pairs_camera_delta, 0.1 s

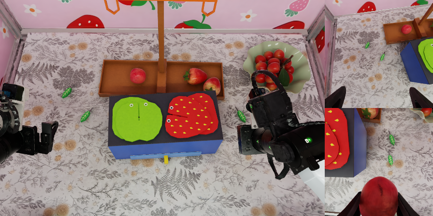R 225 74 703, -2 4 100, 100 -7 2, 49. L -304 35 655, 12 -32 94, 98 16 -8, 96. Camera 867, -1 -43 -90

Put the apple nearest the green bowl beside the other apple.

R: position x=-21 y=-34 z=-5 rotation rx=+5.6 ry=-1.2 rz=-2.6 grip=-5 | L: position x=+0 y=+0 z=+0
